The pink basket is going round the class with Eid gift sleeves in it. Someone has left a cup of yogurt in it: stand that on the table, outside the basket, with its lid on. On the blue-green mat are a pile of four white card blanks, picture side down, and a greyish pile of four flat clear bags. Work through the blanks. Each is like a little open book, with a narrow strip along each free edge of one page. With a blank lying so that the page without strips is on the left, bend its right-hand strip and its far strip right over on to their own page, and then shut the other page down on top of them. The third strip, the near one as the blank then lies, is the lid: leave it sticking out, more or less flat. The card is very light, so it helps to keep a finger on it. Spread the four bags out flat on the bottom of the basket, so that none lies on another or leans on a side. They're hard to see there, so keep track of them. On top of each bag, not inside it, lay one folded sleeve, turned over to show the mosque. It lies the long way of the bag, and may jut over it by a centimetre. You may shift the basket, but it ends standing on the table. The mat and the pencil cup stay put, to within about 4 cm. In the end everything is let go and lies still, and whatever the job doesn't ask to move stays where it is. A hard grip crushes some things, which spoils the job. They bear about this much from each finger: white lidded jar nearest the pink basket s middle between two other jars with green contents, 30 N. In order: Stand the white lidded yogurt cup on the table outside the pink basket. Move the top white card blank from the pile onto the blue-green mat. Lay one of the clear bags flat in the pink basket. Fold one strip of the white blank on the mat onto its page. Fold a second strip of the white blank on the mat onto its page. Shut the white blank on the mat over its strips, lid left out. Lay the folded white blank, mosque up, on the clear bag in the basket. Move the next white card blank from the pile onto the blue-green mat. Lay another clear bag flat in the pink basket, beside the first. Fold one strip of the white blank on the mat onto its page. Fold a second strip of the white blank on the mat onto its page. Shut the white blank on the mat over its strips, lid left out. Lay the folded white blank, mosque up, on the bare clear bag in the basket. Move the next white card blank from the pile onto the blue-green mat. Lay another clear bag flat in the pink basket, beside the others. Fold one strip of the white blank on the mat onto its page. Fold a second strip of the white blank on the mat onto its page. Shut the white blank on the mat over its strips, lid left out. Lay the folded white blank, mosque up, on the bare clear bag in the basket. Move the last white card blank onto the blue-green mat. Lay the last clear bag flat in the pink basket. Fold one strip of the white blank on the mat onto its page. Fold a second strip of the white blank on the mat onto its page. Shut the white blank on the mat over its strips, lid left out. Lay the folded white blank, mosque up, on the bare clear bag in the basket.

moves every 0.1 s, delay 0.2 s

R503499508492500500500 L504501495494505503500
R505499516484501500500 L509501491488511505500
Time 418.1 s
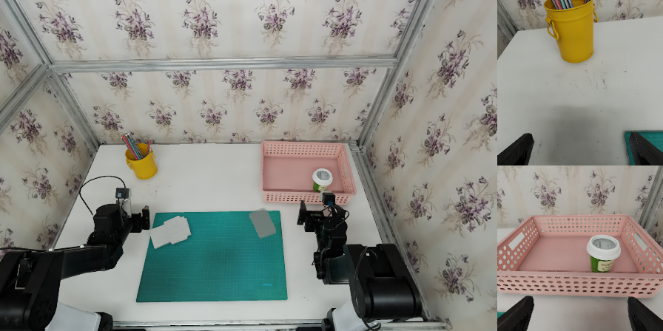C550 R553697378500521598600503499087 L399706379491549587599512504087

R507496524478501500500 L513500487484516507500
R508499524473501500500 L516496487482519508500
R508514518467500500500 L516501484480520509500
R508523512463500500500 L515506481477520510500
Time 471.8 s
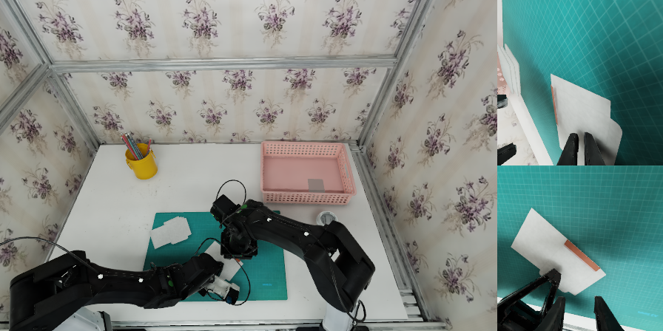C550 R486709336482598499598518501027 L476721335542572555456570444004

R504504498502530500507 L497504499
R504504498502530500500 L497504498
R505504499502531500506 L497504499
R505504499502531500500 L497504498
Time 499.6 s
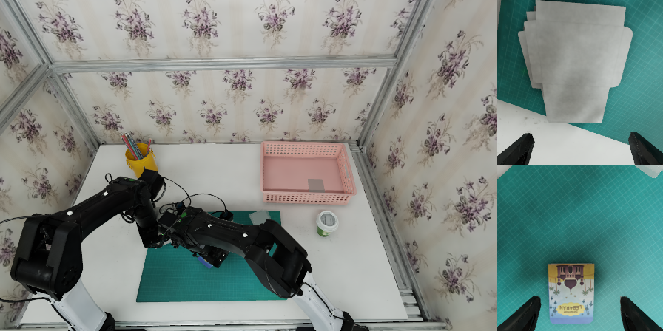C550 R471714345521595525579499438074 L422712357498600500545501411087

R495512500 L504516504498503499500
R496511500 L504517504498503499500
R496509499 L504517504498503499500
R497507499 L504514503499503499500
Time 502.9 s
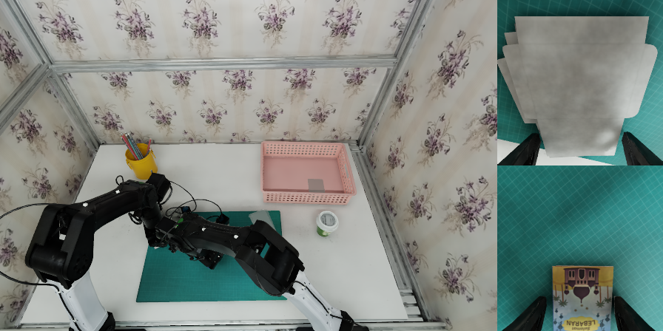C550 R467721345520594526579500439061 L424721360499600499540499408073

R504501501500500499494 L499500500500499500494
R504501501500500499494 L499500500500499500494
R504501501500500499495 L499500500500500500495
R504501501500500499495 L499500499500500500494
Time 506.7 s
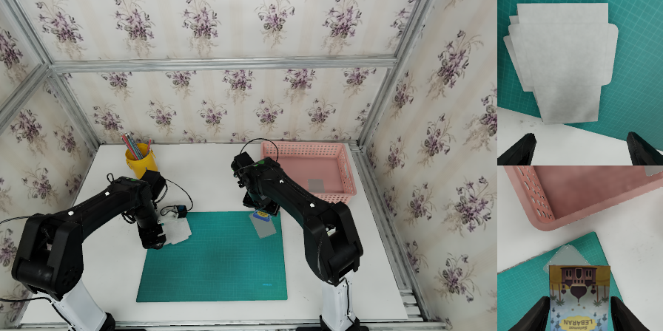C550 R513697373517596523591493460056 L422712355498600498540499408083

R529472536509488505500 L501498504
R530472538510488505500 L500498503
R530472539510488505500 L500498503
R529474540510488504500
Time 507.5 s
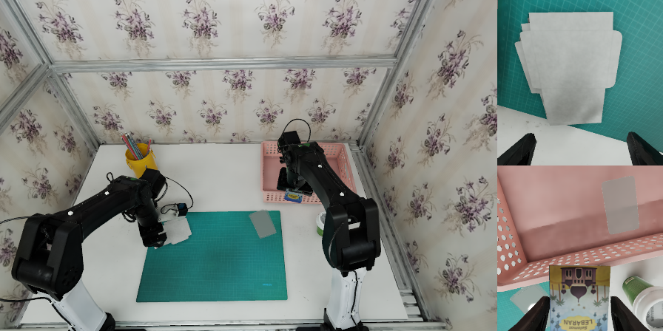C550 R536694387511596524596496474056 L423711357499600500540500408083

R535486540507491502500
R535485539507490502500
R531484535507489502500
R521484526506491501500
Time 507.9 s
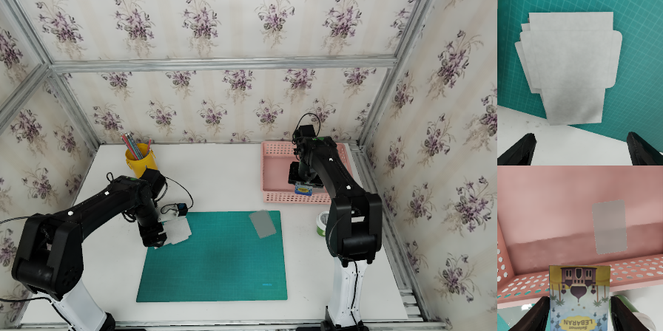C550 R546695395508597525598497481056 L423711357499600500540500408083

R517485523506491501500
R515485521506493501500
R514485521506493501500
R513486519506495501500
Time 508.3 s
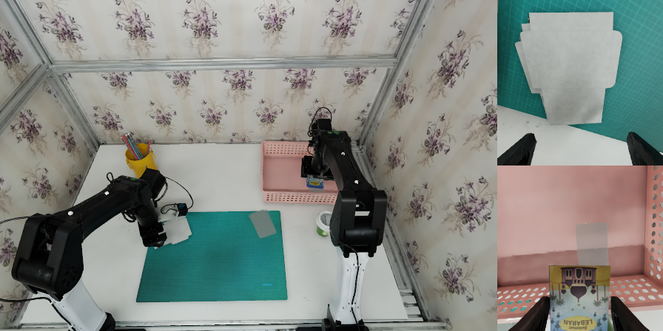C550 R555694401506596526599498487056 L423711357499600500540500408083

R513486517506496501500
R510485515506496501500
R509485515506497501500
R508485515506497500500
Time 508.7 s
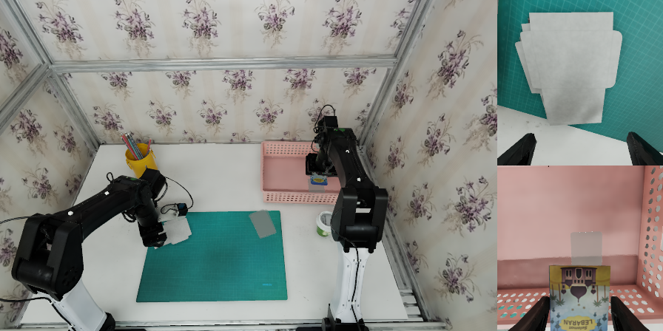C550 R559695404504596526600498492056 L423711357499600500540500408083

R509485515506498500500
R509485515506498501500
R507485513506498501500
R505485511506499501500
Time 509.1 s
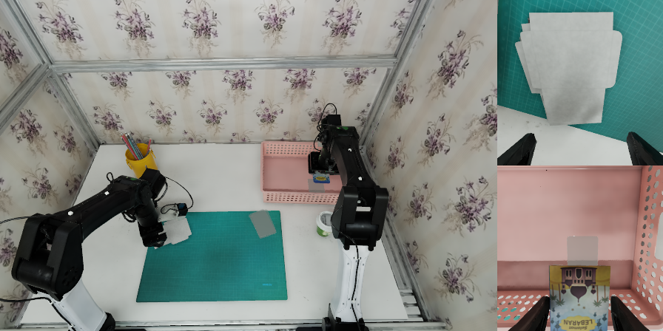C550 R561695406503596527600498494056 L423711357499600500540500408083

R502486510506499501500
R501485510506499501500
R501485510506499500500
R501485510506500500500
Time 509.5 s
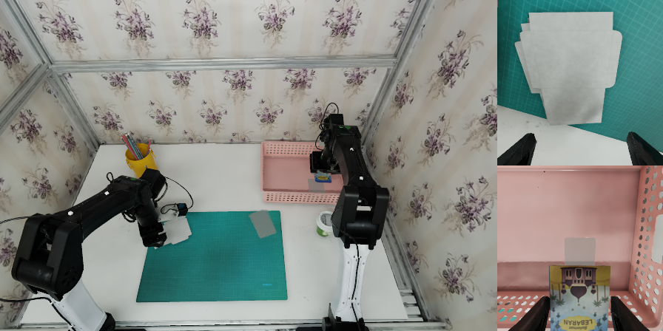C550 R562695407503596526600499495056 L423711357499600500540500408083

R502487509505500500500
R501491506504500500500
R501495504
R501499502
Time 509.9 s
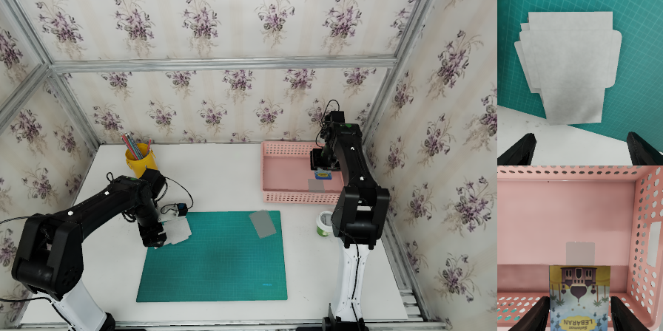C550 R562692409502595530600499495056 L423711357499600500540500408083

R500499502
R500499501
hold
hold
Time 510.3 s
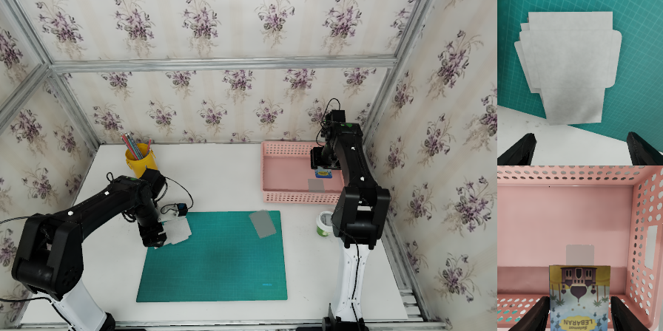C550 R562691409502595531600499495056 L423711357499600500540500408083

hold
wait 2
R500515498 L501504501
R500530497 L501508502
R500539496 L501511503
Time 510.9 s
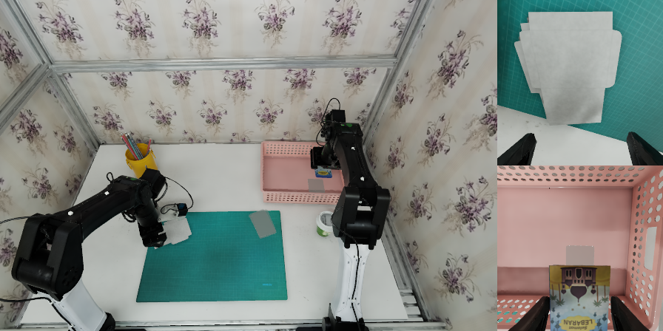C550 R562692410502595531600499495056 L423711357499600500540500408083

R500533500 L501514505
R501521507507500500500 L502515506500499499500
R501511510508500500500 L501515505
R501506511508500500500 L501514503
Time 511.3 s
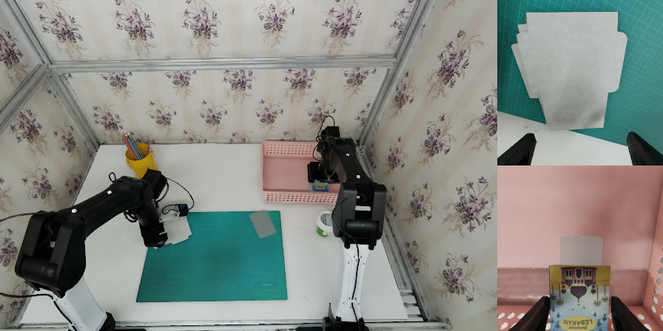C550 R562709406502597524600499496056 L423714358499600499540499408083

R501504511507500500500 L501512503
R501505508505500500500 L501511502
R501502505504500500500 L500510500
R501504503 L500510499
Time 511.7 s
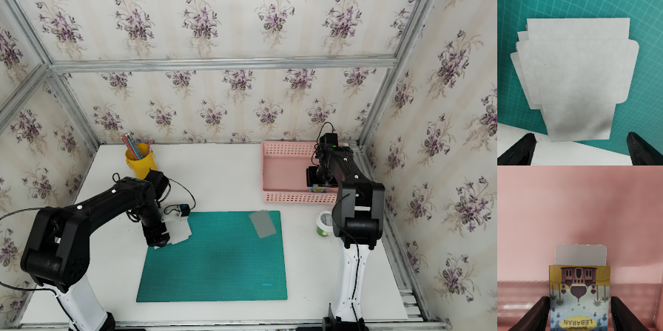C550 R562714407502596528600499496056 L424716359499600499540499408083

R500505502 L500509498
R500506502 L499510498
R500507502 L499510497
R500507500 L499509497
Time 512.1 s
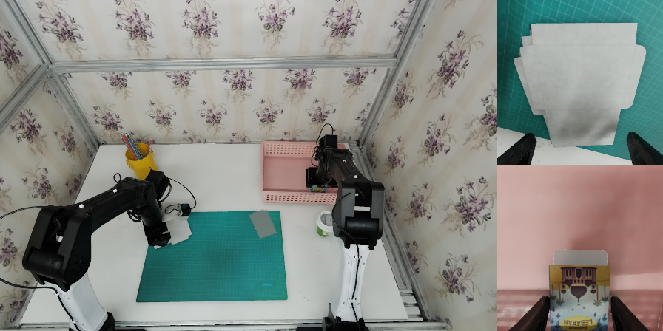C550 R562716409502595531600499495056 L424717360500600500540500408083

R500510500 L499509496
R500511501 L499510497
R500510500 L499510496
R500511499 L499509496
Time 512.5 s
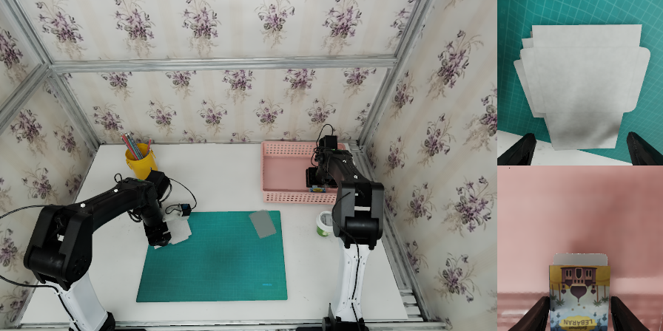C550 R562716409502595532600499495056 L424718361500600500540500408083

R500511498 L499508496
R500511497 L499507496
R500511497 L499507496
R500511497 L499507495
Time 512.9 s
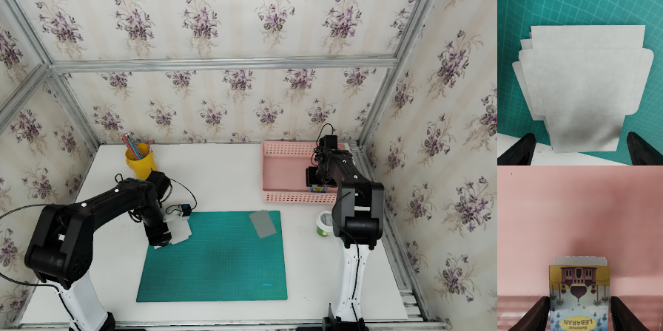C550 R562716410502594534600499495056 L424719361500600500540500408083

R500510497 L499506496
R500507497 L499503498
R500503498
hold
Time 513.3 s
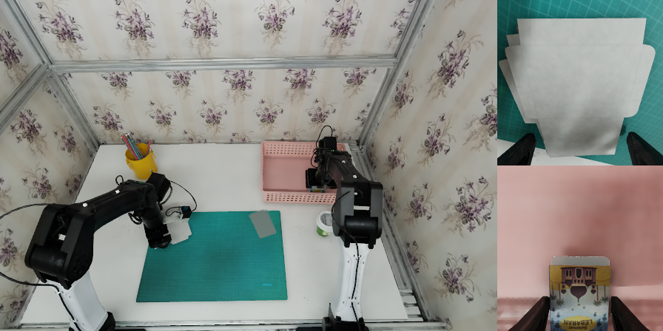C550 R562719409502595532600499495056 L424720360500600499540499408083

hold
R500498501
hold
R500499500500500500514
R500498500500500500508 L500500500
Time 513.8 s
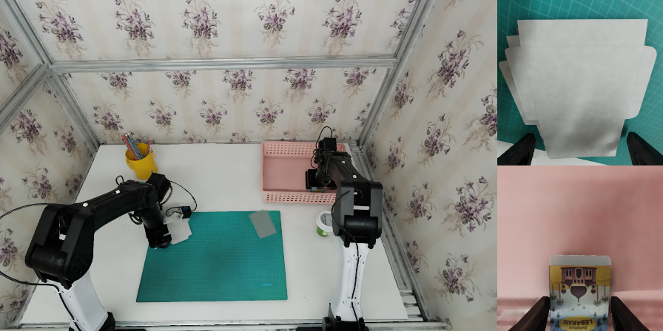C550 R562719409502595531600499496056 L424721360500600499540499408083

R500498501500500500518
R500498501500500500512 L500501499
R500483500500500500509 L500500500
R500469500
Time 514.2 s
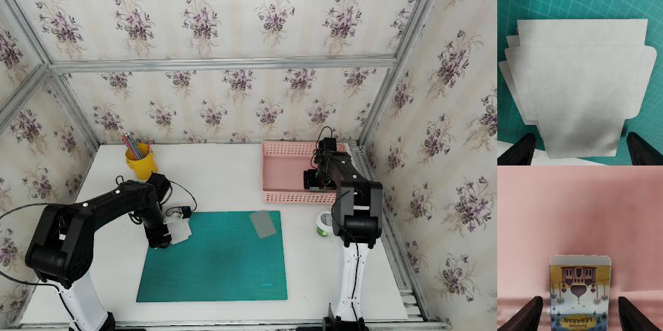C550 R562719409502595531600499496074 L424721360500600499540499408083

R500461501
R500452502
R500447499
R500449497
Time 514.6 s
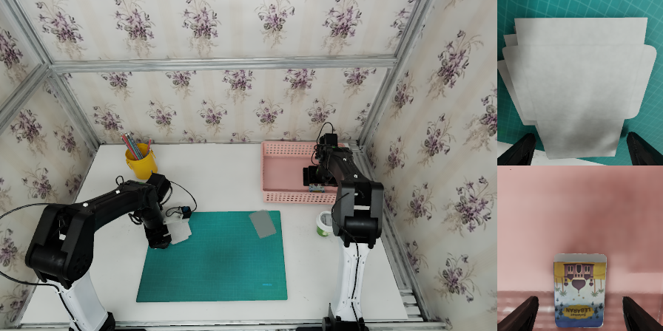C550 R562714410502595530600499496078 L424721359500600499540499408083

R498446494
R496445491
R496452490
R486461482501497500500
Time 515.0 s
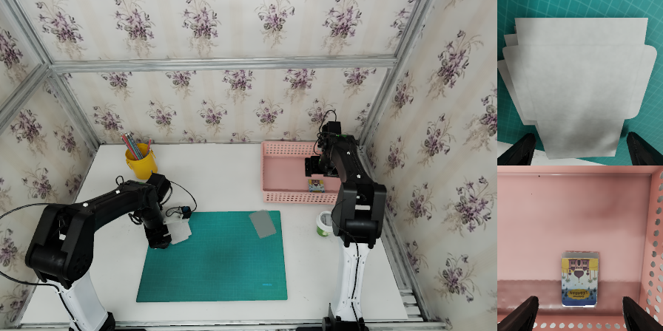C550 R562702411502595531600499496078 L424721359500600499540499408083

R476474471500494500500
R469478468500493500500
R463477469502491500500
R462479472504490500500
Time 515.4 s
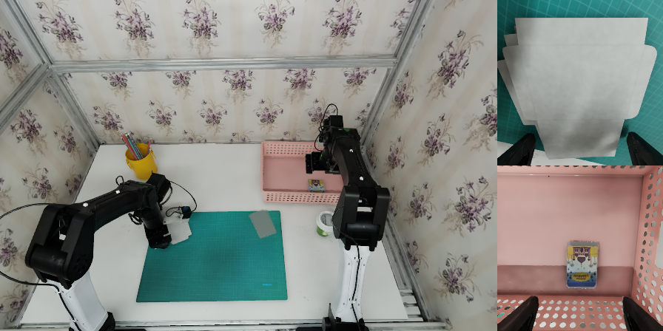C550 R560696406501596529600499498078 L424721359500600499540499408083

R462483471504490500500
R472484481505493500500
R472483483506493500500
R470484481506493500500
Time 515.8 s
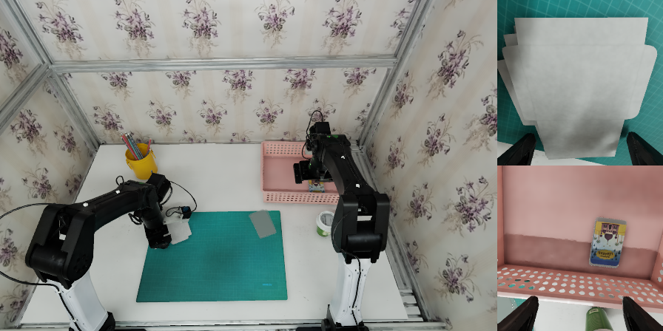C550 R548694396498596526600499508078 L424721359500600499540499408083

R465486474505491500500
R471484481505493501500
R472484481505494501500
R472486480505494501500
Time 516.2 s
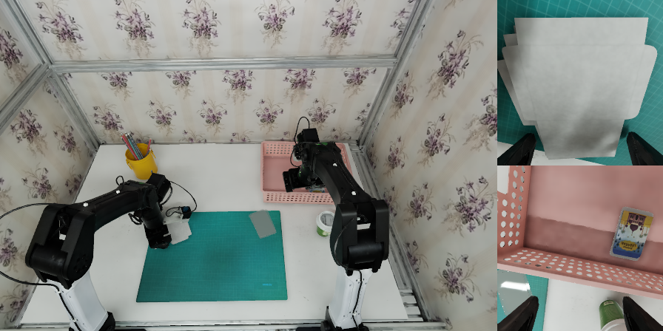C550 R539694389496596527599499517078 L424721359500600499540499408083

R468490473504493501500
R473488479504494501500
R474493481505495501500
R474499481505496501500
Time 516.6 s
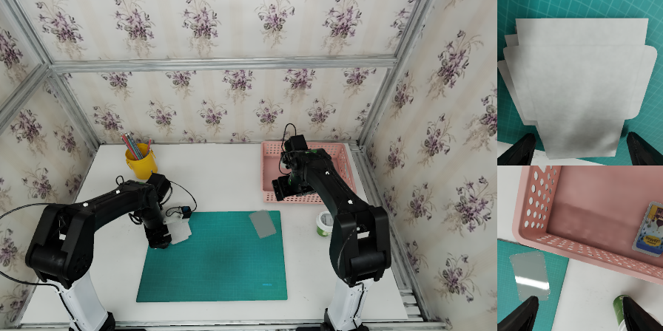C550 R530693382494596526597499526078 L424721360500600499540499408083

R471506475504495501500
R475501483505496501500
R477501486506497502500
R479501489506498502500
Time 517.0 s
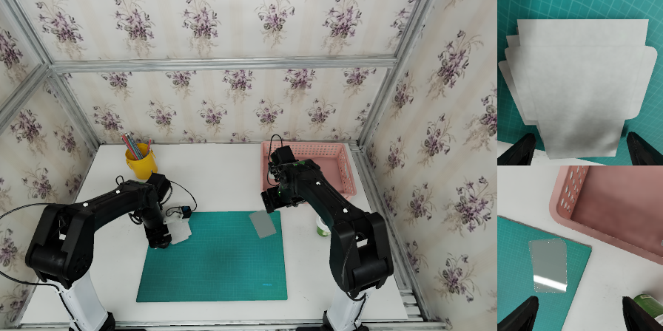C550 R522697374491597525594500534078 L424721360500600499540499408083

R479504487506497502500
R478502488505497502500
R485497494506499502500
R490497500506500502500
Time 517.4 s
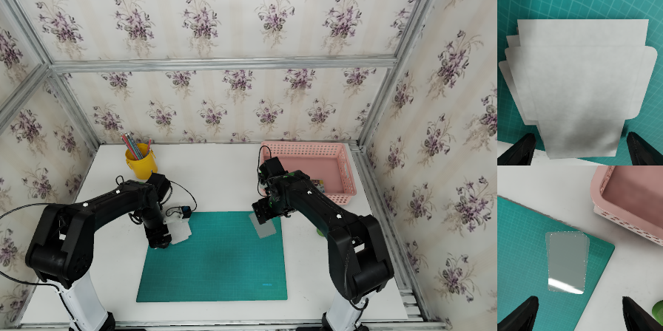C550 R515702368489596524592500539078 L424721360500600499540499408083

R493498503506501502500
R494500504505501501500
R494500503504501501500
R494502503504501501500
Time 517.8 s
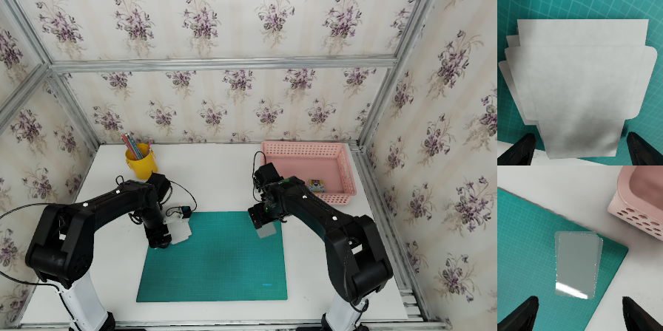C550 R512705367488596526591501541078 L424721360500600499540499408083

R495505502503502500500
R495507501
R495507502
R496506501
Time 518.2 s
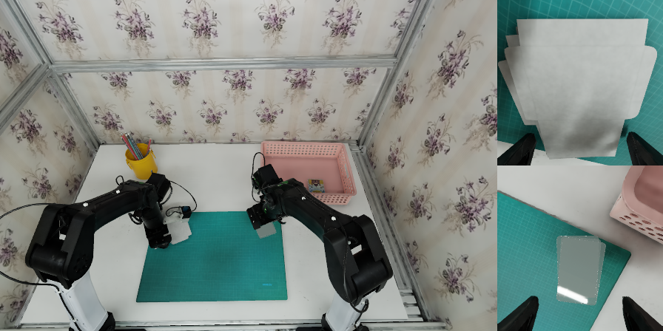C550 R511705368487595528591501541078 L424721360500600499540499408083

R498505500
R499502500
hold
hold
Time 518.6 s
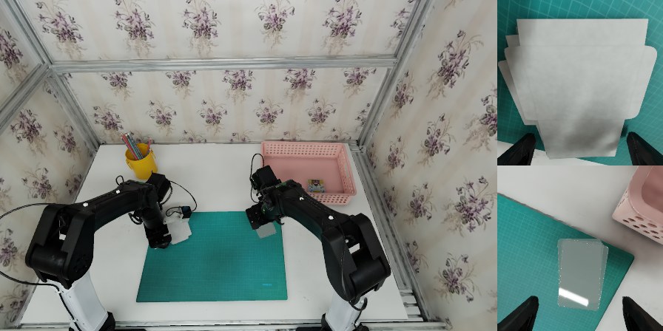C550 R510707369487595528591501540078 L424721360500600499540499408083

hold
R499502499
hold
hold
hold
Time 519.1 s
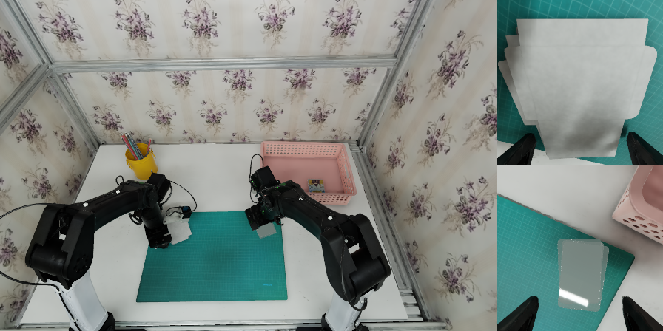C550 R510707369488595529592500540078 L424721360500600499540499409083

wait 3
R501502500500502500500 L500501500
R502503500500505500500
R503505500500507500500
R503505501500509500500
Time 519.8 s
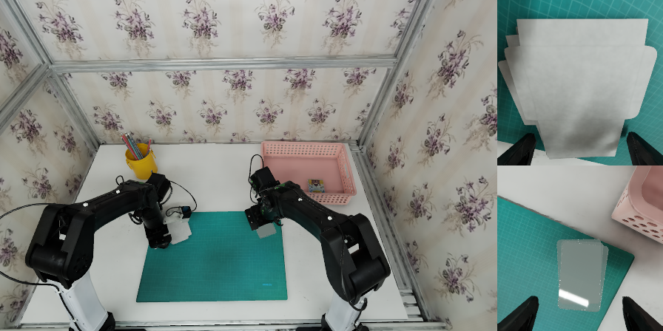C550 R510707369488595530592499538078 L424721360500600499540499409083

R502507503500507500500 L500501500500500500495
R500509504500505500500 L500501500500500500495
R499511505500503500500 L500501500500500500494
R498512505 L500500500500500500494
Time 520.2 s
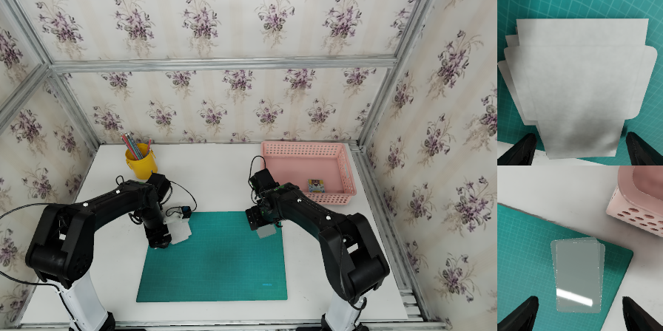C550 R511709369490595530595499532078 L424721360500600499540499409080

R498511505 L500500500500500500494
R498509505 L500500500500500500494
R498507504 L500500500500500500494
R498506505 L500500500500500500494
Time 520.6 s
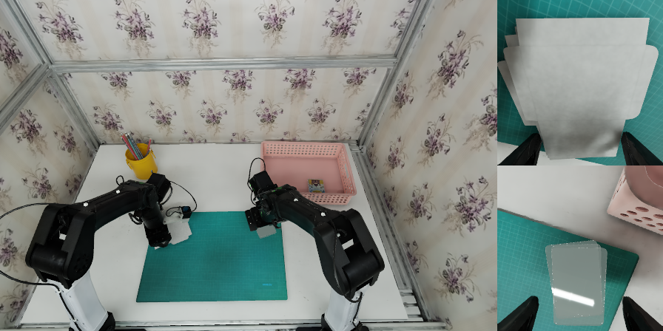C550 R510713370491595530595499530078 L424721360500600499540499409072

R498507505 L500500500500500500494
R498508504 L500500500500500500495
R498507504 L500500500500500500495
R499505502 L500500500500500500507
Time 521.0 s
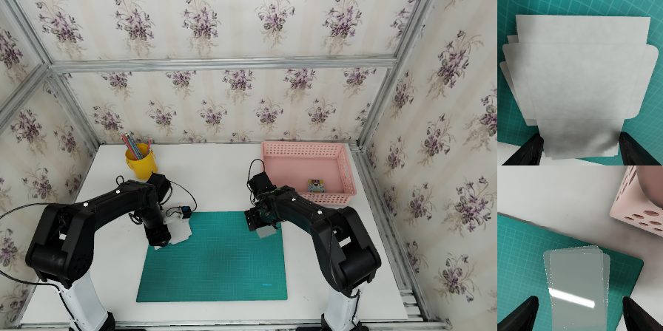C550 R510715371491595530595499530078 L424721360500600499540499409068

R499502502
hold
hold
hold
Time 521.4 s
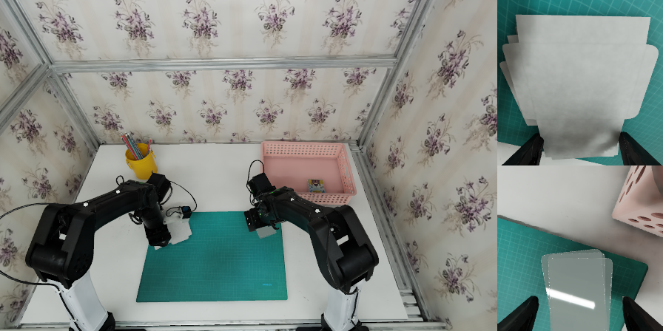C550 R510717371491595530595500530078 L424721360500600499540499409068

hold
R500500500500500500495
R500500500500500500495
R500500500500500500494
R500500500500500500494
R500500500500500500494
